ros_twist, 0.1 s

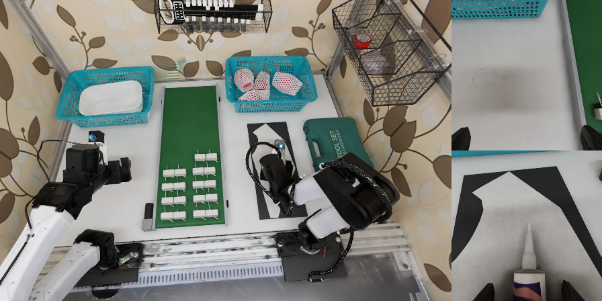R 286 -243 26, 82 -15 -55, -17 -98 1, 54. L 240 278 154, 70 -1 -71, 0 -100 0, 94. Camera -161 -40 851, 52 -3 -85, -7 -100 0

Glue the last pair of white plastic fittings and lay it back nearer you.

right_twist: {linear: {x: -0.020, y: 0.008, z: 0.148}, angular: {x: 0.10, y: 0.06, z: 0.01}}
right_gripper: {position: 0.064}
left_twist: {linear: {x: 0.000, y: 0.000, z: 0.000}, angular: {x: 0.00, y: 0.00, z: 0.00}}
left_gripper: {position: 0.094}
